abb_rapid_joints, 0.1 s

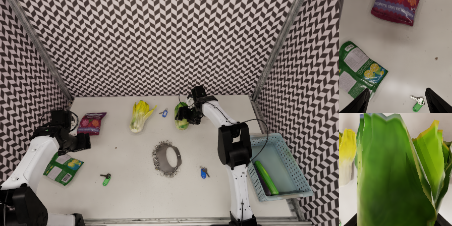R joints 13 132 112 -46 -24 18, 512 -115 72, 27 47 -84, 7 -88 -47, 71. L joints 7 81 66 -52 -2 -8, 319 352 139, 36 8 -93, 26 -97 2, 82. Camera -109 -48 883, 64 0 -77, -1 -100 -1
T_ROB_R: MoveAbsJ [13.0,131.8,112.4,-45.9,-24.0,18.5], vmax, fine, tool0;
T_ROB_R: g_MoveTo 71.3;
T_ROB_L: MoveAbsJ [6.6,80.6,65.6,-52.4,-2.0,-8.0], vmax, fine, tool0;
T_ROB_L: g_MoveTo 81.6;

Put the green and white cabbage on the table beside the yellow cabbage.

T_ROB_R: MoveAbsJ [13.5,133.9,111.3,-42.1,-26.4,17.7], vmax, fine, tool0;
T_ROB_R: g_MoveTo 51.6;
T_ROB_L: MoveAbsJ [6.6,80.3,65.5,-53.6,-2.8,-7.7], vmax, fine, tool0;
T_ROB_L: g_MoveTo 81.8;
